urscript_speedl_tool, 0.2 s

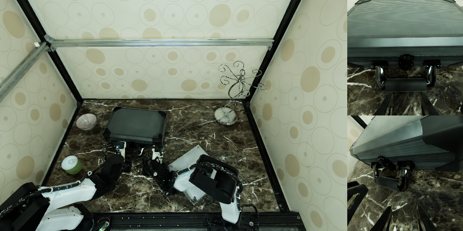R -128 839 395, -51 46 73, 82 52 24, 35. L -230 813 411, 11 51 85, 99 0 -14, 39. Camera 892, 1 77 64, 100 -1 0

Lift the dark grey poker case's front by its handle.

speedl(in_tool([0.000, -0.008, 0.089, 0.04, 0.05, 0.01]), a=5) # right
rq_move(162) # right
speedl(in_tool([0.000, 0.000, 0.000, 0.00, 0.00, 0.00]), a=5) # left
rq_move(153) # left
